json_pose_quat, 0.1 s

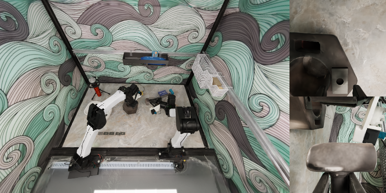R 382 -197 155, 55 81 -19, 16 12 98, 20. L 391 -47 104, 17 -19 -97, -75 -66 0, 34. Camera -146 -61 882, 62 -10 -77, -12 -99 3
{"right": {"position": [0.382, -0.197, 0.155], "rotation": [0.166, 0.250, 0.729, 0.615], "gripper": 0.020}, "left": {"position": [0.391, -0.047, 0.104], "rotation": [0.053, 0.902, -0.410, 0.120], "gripper": 0.034}}

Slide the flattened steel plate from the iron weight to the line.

{"right": {"rotation": [0.166, 0.251, 0.729, 0.615], "gripper": 0.000}, "left": {"position": [0.390, -0.047, 0.082], "rotation": [0.048, 0.905, -0.408, 0.109], "gripper": 0.033}}
